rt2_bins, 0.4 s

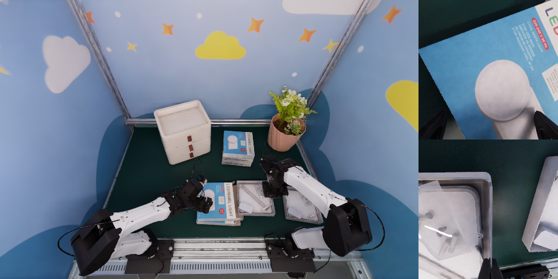R 200 -252 103, -2 -12 -99, -7 -99 13, 2. L 194 79 74, 38 -45 -81, -45 -85 27, 92. Camera -127 59 897, 65 -1 -76, 0 -100 1

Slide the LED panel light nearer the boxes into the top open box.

0 122 132 127 126 128 129 255 128 128 128 128 128 128 0
